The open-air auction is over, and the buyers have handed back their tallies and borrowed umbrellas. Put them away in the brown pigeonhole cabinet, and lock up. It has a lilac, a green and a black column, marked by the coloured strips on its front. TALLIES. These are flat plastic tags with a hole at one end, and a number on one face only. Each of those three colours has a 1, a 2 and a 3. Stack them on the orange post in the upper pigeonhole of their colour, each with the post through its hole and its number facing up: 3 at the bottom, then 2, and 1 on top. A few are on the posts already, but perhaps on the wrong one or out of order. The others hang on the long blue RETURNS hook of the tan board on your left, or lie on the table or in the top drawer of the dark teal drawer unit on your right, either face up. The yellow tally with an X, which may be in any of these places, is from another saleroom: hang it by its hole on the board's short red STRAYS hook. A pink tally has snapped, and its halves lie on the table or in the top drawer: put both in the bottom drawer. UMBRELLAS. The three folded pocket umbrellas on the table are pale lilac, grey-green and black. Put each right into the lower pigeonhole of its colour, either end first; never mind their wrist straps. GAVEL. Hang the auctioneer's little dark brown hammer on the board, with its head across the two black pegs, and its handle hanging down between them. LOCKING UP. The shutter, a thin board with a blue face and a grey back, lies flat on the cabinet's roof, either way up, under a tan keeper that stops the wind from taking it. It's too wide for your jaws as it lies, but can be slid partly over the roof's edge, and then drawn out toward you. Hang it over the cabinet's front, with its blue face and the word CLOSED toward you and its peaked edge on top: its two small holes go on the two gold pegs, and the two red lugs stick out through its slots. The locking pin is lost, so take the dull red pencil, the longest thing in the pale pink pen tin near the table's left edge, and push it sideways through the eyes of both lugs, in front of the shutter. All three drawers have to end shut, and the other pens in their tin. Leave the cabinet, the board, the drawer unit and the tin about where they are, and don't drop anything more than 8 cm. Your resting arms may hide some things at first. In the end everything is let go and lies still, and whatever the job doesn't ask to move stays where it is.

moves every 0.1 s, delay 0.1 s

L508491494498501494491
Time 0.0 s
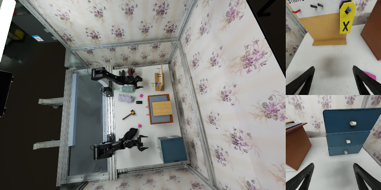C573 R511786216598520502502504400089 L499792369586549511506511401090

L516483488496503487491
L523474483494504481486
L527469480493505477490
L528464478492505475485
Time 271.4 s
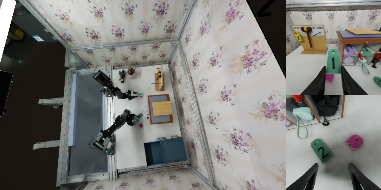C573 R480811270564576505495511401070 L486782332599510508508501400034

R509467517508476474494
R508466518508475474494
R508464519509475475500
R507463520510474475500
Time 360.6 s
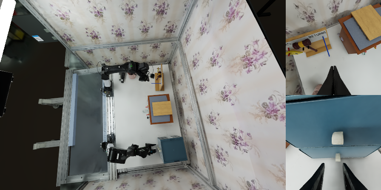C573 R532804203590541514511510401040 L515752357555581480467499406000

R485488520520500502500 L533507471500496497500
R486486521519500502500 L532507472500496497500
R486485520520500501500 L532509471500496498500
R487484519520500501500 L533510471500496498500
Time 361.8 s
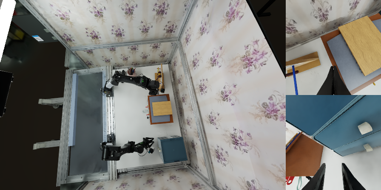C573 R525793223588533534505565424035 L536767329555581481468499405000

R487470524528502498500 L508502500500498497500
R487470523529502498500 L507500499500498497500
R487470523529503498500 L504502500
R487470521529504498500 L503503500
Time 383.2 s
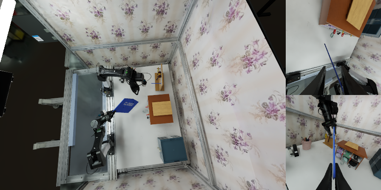C573 R437752288579496562559476423005 L484749325517583448538445425036

R496496502485498490495 L470510493488493519500
R497495501489498492495 L476508494490494516500
R497495501491499493495 L483510492492496513500
R497495502492498494495 L488514490494498511500
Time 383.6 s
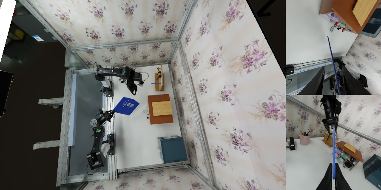C573 R436752288578498562557460428005 L477749324513580442548444433039

R497494502493498495495 L492517489496499509500
R498495502493499495495 L495517489496499508500
R498494501494499496495 L495515489496500507500
R497494501494498496495 L495514489496500506500
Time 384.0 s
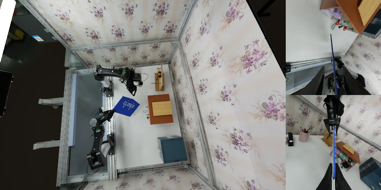C573 R436752289578500563555452432005 L476752323511579440552444435039

R497494501494498496495 L495514489497500506500
R498494501496498497495 L494512490497500506500
R499494500 L495510492497500506500
R499494500 L495510494498500506500
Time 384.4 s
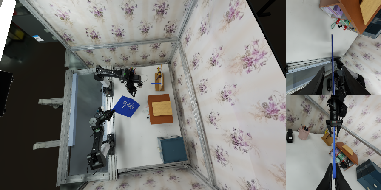C573 R435752289578501563553445436005 L476753321511579440552444436039

R499493500 L495509495498501506500
R499493500 L494510495498501506500
R499493500 L494510495498501507500
R499496500 L495509496498501506500
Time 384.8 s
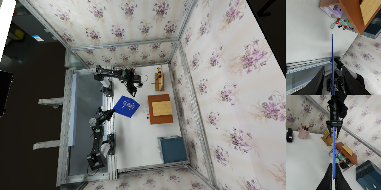C573 R435751289577501564554445436005 L475754321510579439553444437039

L497506497499501504500
L498506499499500504500
L498505499500500503500
L499504500
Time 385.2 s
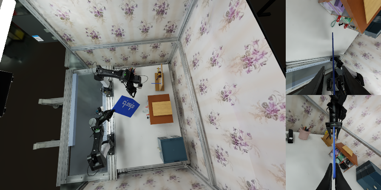C573 R435751289577500564554445436005 L475755320508578438554444437039

L500504500
L500502500
hold
hold
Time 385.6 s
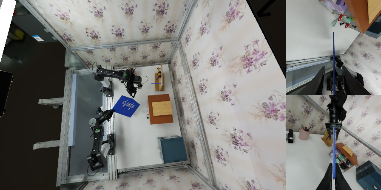C573 R435751289577500564554445436005 L475755320507578438555445437039

hold
L499504496
L499508492500499500500
L499510489
L502504492499498498500
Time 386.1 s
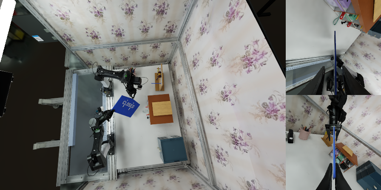C573 R435751289577500564554445436005 L473759318503578438557448437039

L504500495499498496500
L505498496499498495500
L504499495500498495500
L504499495500499495500
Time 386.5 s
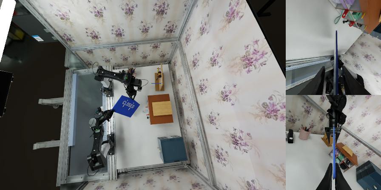C573 R435751289577500564554445436005 L473761316503578438558448438039

L504499495500499494500
L505497498500499494500
L504495500500499494500
L504493501500499494500
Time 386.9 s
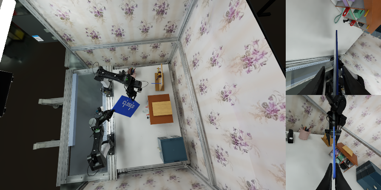C573 R435751289577500564554445436005 L473763314503578437558448438039

L503493502500499495500
L502493502501499495500
L502492502501499495500
L502493502501499495500
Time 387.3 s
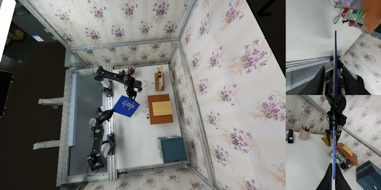C573 R435751289577500564554445436005 L474763314505578437558446438039

L502496502501500497500
L502499501
L502501500
L501501500
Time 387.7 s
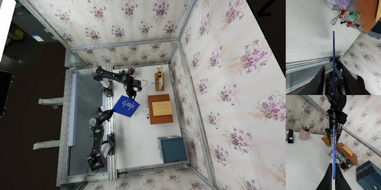C573 R435751289577500564554445436005 L474761314507578437557445438039

hold
L501501500500500500461
L501501500500500500461
L501501499500500500484
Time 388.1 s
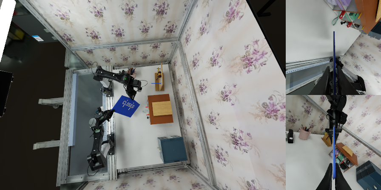C573 R435751289576500565554445436005 L474761314508578438556445438005

hold
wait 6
R501500500501500500530
R501500500501501500530
R491501492500501500522
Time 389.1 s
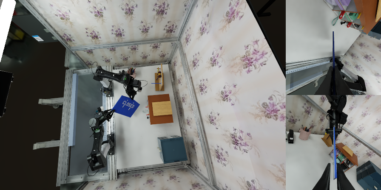C573 R435750289576500565554446436023 L474761314508578438556445438005

R482503484
R475503476
R477505470497503499500
R491493475495504499500
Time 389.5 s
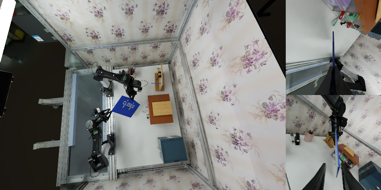C573 R427749286573499568558449437034 L474762314508578438557445438005

R503480482494505498500
R511467488494504498500
R509473493495503498500
R508475494493502497500
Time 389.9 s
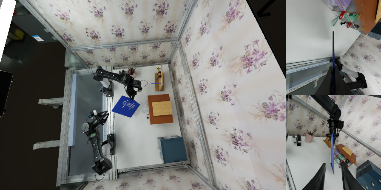C573 R425740281574499568558450436034 L474762314508578438557445438005

R507476496490501496500
R507466496491500497500
R507474496493499498500
R511477497492498498505 L501500498499505496496
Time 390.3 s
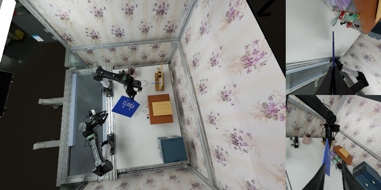C573 R427726280574501567558450436034 L474762314508578438556445438005

R514479499490497498505 L504500495499509493496
R516472499491496499500 L506500493499511490496
R525477500491494501500 L509500491499513488496
R532488501490492501500 L511498490499515485496
